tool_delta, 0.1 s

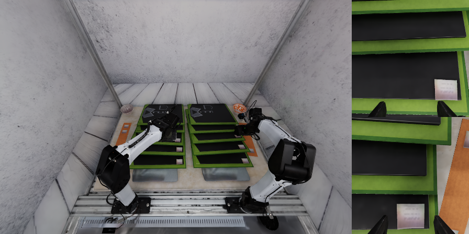R 438 699 457, -2 94 33, 100 0 6, 56. L -52 665 415, 2 91 42, 100 -1 -2, 56. Camera 801, 0 75 66, 100 1 0

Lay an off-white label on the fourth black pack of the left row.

R500500487500506500501 L527424515501505503501
